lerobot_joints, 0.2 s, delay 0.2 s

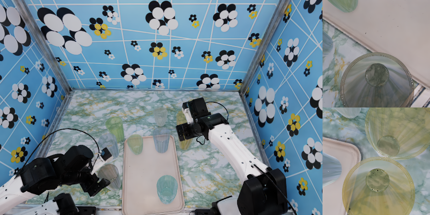R joints 21 79 66 -48 0 0, 320 -187 180, 45 17 -88, 35 -94 0, 92. L joints -50 42 47 -65 -1 -1, 118 166 175, 32 -37 -87, -75 -66 0, 90. Camera -132 -79 889, 64 2 -77, 2 -100 -1
{"right_j1.pos": 20.6, "right_j2.pos": 79.0, "right_j3.pos": 66.5, "right_j4.pos": -48.1, "right_j5.pos": -0.3, "right_j6.pos": -0.2, "right_grip.pos": 99, "left_j1.pos": -50.1, "left_j2.pos": 41.6, "left_j3.pos": 46.8, "left_j4.pos": -65.3, "left_j5.pos": -0.9, "left_j6.pos": -1.2, "left_grip.pos": 96}

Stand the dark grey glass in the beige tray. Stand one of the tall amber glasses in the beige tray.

{"right_j1.pos": 20.3, "right_j2.pos": 81.6, "right_j3.pos": 64.8, "right_j4.pos": -42.4, "right_j5.pos": -0.5, "right_j6.pos": -0.4, "right_grip.pos": 99, "left_j1.pos": -48.8, "left_j2.pos": 42.1, "left_j3.pos": 42.6, "left_j4.pos": -58.7, "left_j5.pos": 0.1, "left_j6.pos": -0.3, "left_grip.pos": 97}
